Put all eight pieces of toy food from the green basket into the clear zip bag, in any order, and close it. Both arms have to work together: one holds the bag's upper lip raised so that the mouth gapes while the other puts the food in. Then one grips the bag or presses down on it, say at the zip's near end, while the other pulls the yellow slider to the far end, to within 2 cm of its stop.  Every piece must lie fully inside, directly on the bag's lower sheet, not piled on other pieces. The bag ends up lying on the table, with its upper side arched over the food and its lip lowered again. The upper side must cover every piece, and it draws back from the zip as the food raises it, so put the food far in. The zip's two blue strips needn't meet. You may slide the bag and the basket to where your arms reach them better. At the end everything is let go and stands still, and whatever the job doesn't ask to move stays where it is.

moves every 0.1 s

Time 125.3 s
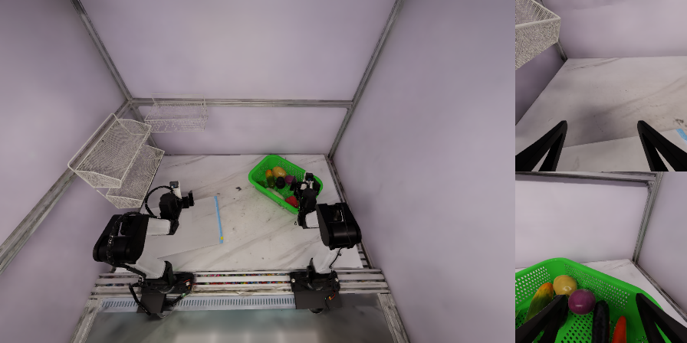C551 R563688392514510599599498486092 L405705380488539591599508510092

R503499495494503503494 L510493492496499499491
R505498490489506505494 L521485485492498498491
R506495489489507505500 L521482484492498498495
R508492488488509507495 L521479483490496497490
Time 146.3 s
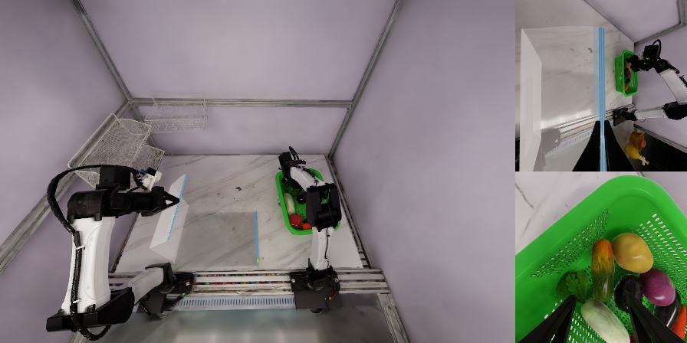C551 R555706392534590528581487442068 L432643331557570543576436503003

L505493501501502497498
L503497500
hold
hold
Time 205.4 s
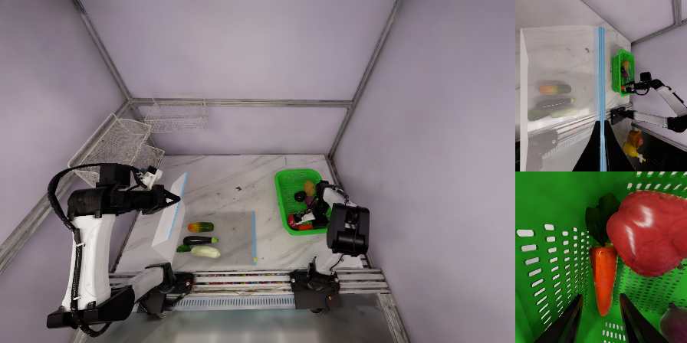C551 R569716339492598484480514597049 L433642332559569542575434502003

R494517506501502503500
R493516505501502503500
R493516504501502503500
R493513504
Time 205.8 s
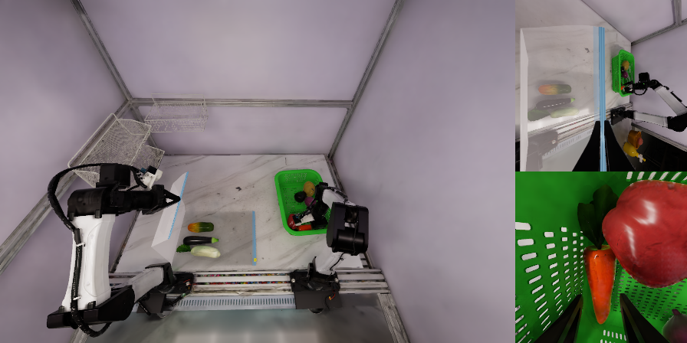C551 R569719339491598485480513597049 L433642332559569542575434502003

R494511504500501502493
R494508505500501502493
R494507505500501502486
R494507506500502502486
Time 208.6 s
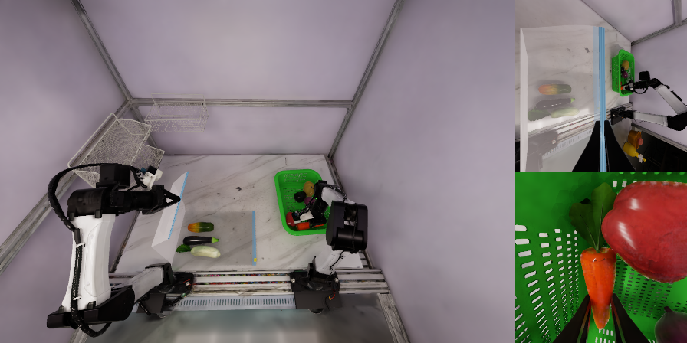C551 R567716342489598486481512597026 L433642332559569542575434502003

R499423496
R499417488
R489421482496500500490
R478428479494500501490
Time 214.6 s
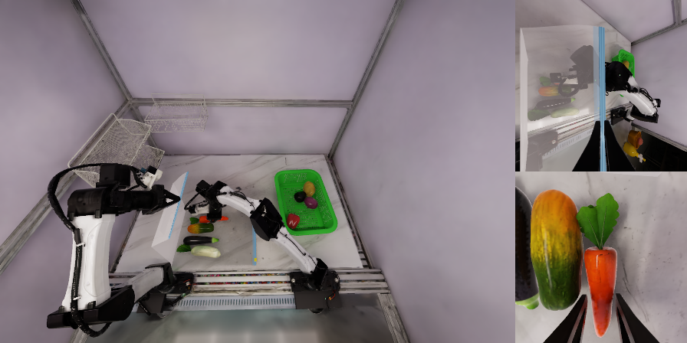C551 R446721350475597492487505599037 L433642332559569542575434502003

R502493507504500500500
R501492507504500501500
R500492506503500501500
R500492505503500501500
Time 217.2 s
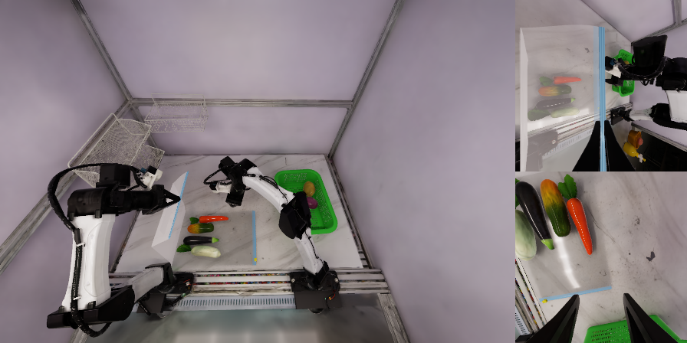C551 R476689358478598504516500599060 L433642332559569542575434502003

R541509506496513493509
R548511507496515493505
R539509508497513494500
R537509510498512495510
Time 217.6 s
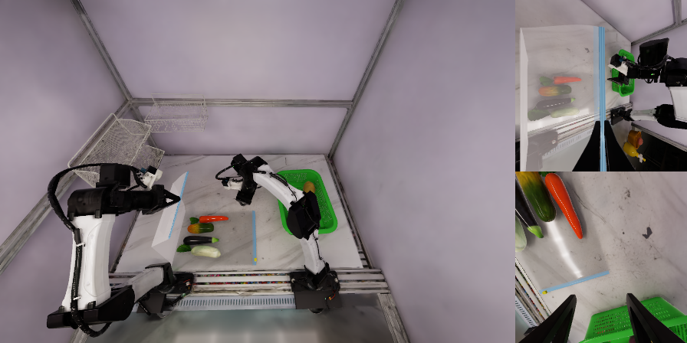C551 R488689361482598504528501596069 L433642332559569542575434502003

R537510510498512495510
R544512509497513494505
R537510508497512494500
R537509509498512495509
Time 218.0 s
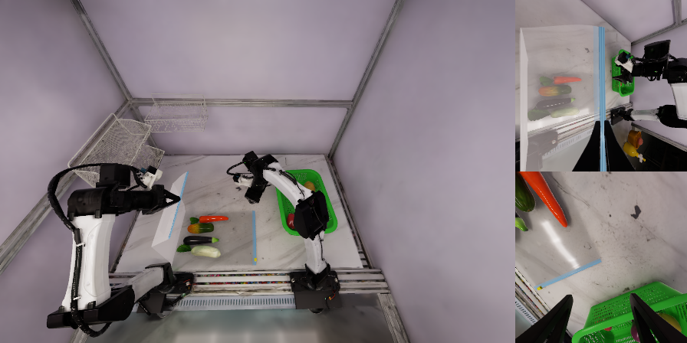C551 R500689365485599505539501592078 L433642332559569542575434502003

R538510508497512494509
R545512508496513494505
R537511507497512494500
R539511506496512494500
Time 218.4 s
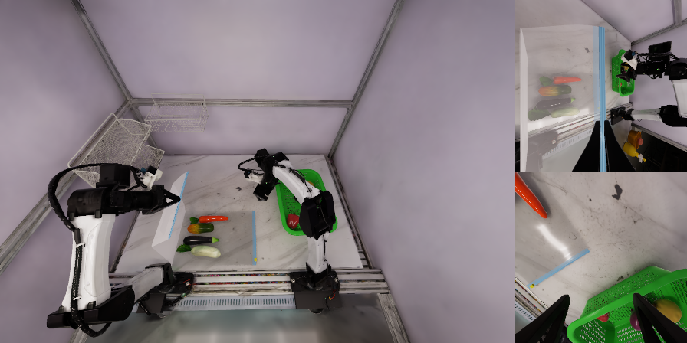C551 R512689369488599506549500587085 L433642332559569542575434502003

R539510505496512494500
R545511506495513494500
R539511503495511495500
R540511503494511495500
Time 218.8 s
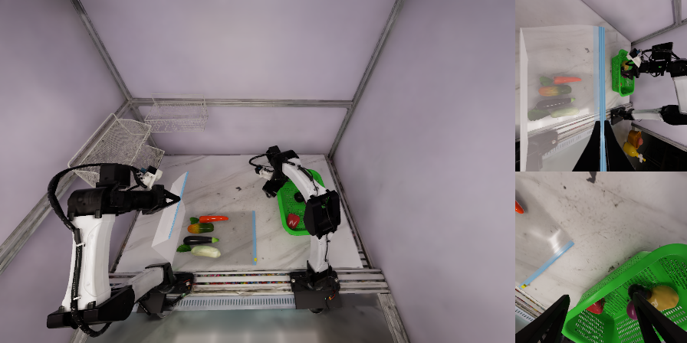C551 R523689373491599508559499581085 L433642332559569542575434502003

R540511501493511495500
R544511502492512494500
R537511501493510495500
R538511501493510495500
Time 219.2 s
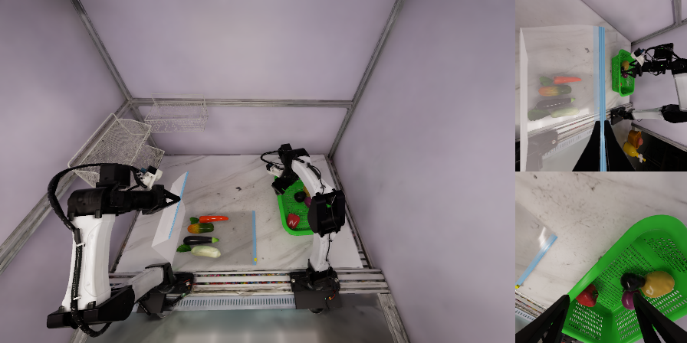C551 R535689376493600507568499573085 L433642332559569542575434502003

R538511503493511495500
R543512505492512495500
R537512504492510495500
R537519504491510495500
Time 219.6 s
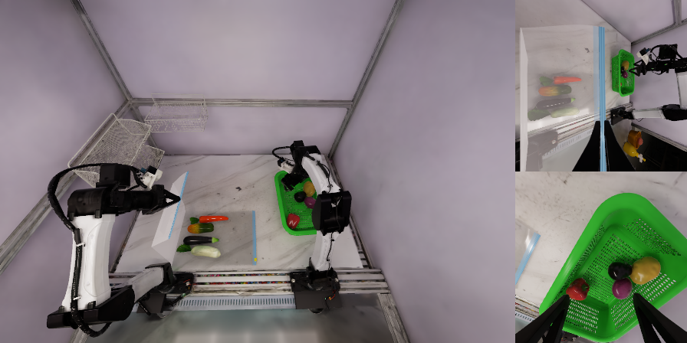C551 R547687379495599509577498564085 L433642332559569542575434502003

R537526503489510495500
R540530504488510496500
R534528503489509496500
R523533500490506497500
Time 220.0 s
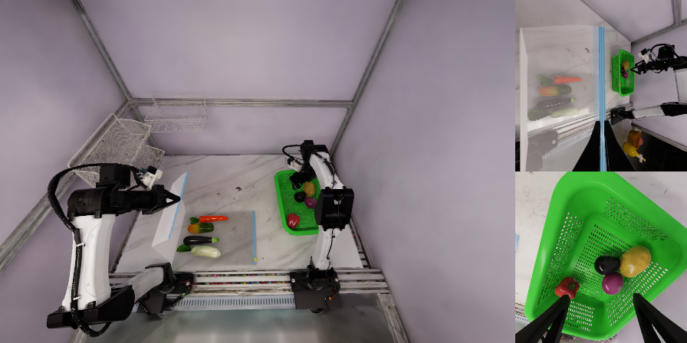C551 R558690382498600506583498556085 L433642332559569542575434502003

R511536497491502497500
R506540496491501498500
R505542495491501498500
R505540497492501498500
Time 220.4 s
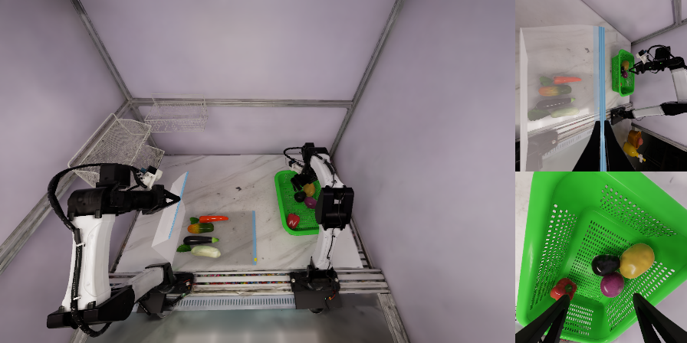C551 R559694381498600505584499555085 L433642332559569542575434502003

R505537497492501498500
R506535497492501498500
R506535496492501498500
R507535495492501498500
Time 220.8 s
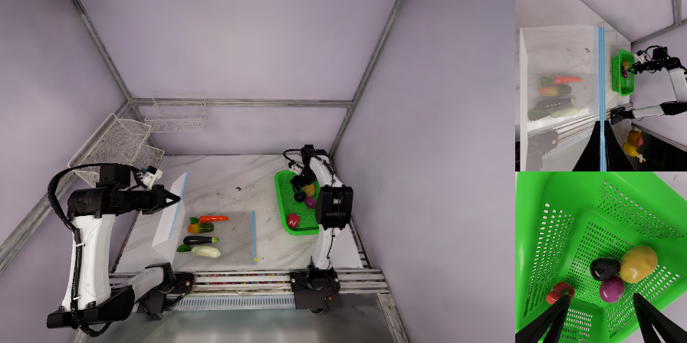C551 R559697382498600505584498555085 L433642332559569542575434502003

R507535495492501498500
R506532494492501498500
R505529494492501498500
R505527493491501498500
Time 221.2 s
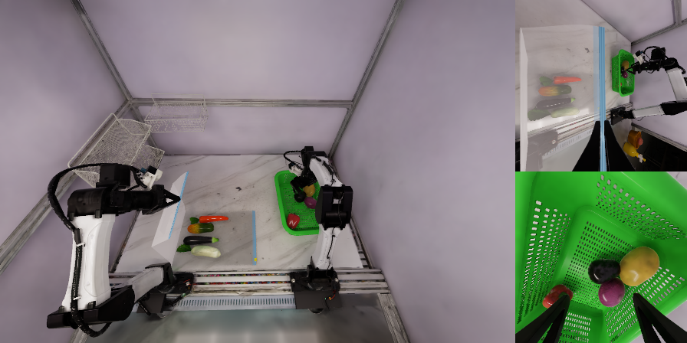C551 R560699382499600506584498555085 L433642332559569542575434502003

R505526493491501498500
R505526493491501498500
R505526493491501498500
R504522493492501498500
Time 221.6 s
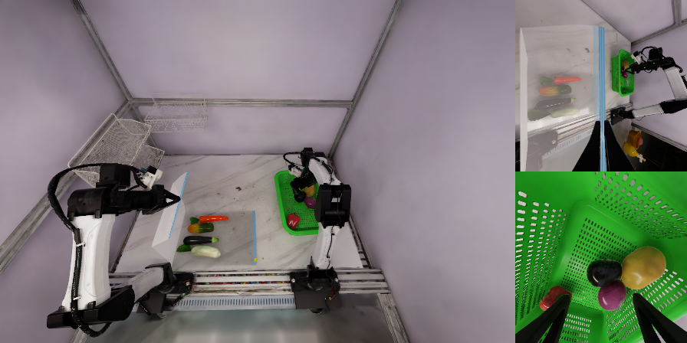C551 R560704382500600501584500554085 L433642332559569542575434502003

R503514494495501499500
R501504497
hold
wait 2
R507496493502493497505
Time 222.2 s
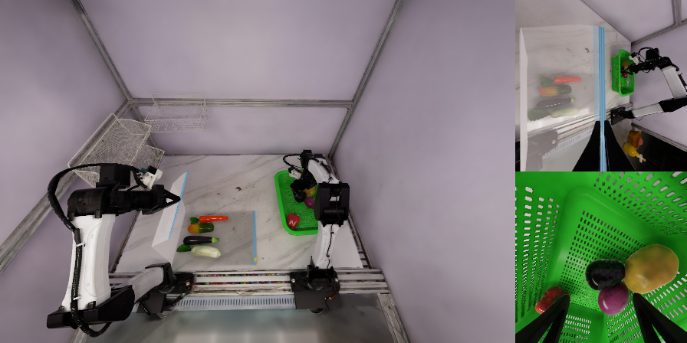C551 R561707381500600498584501554086 L433642332559569542575434502003

R514492487505486495505
R520489481508480493505
R523480484512476492500
R516478496513481494500
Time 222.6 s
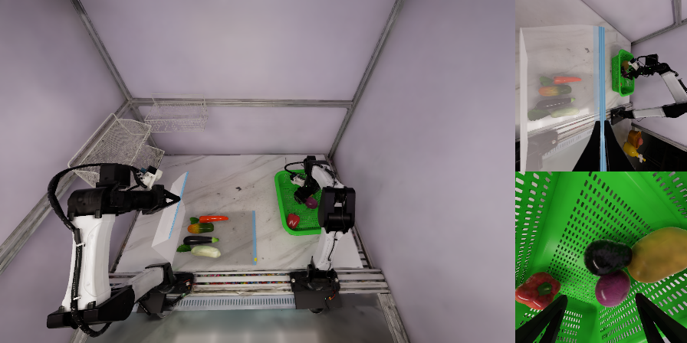C551 R567707372506600500575496566091 L433642332559569542575434502003

R514483499512481494500
R513490499510481495500
R513493494509482495500
R510490498508486496500
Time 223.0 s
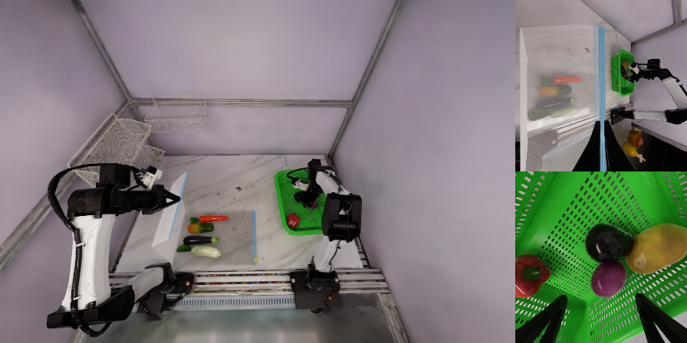C551 R571706369509599506564490576091 L433642332559569542575434502003

R508488502509488496500
R506489504509489496500
R507492500507490497500
R507491499507490497500
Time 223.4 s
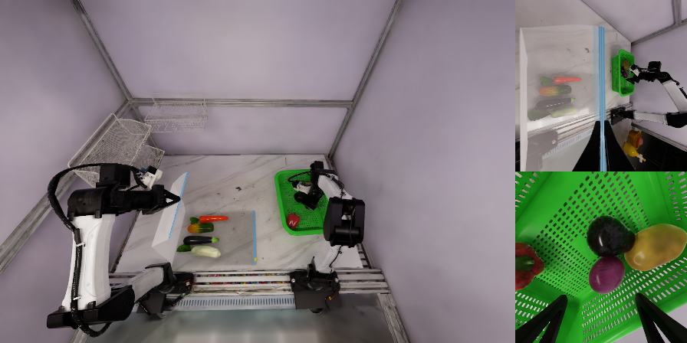C551 R573706368510599511556485581091 L433642332559569542575434502003

R508491500507490497500
R507491499507490496500
R505490501507492497500
R503490503506494498500
